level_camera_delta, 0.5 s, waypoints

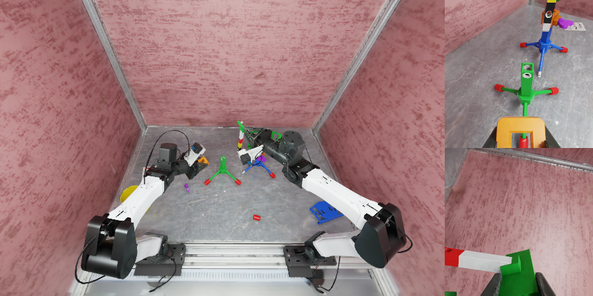R 112 502 491, -70 3 71, -15 -98 -10, 33. L -70 659 450, 71 46 53, 58 2 -81, 34. Camera 863, 2 78 63, 100 -3 0

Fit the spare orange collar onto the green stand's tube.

R500500500500500500488 L557492533489506514466
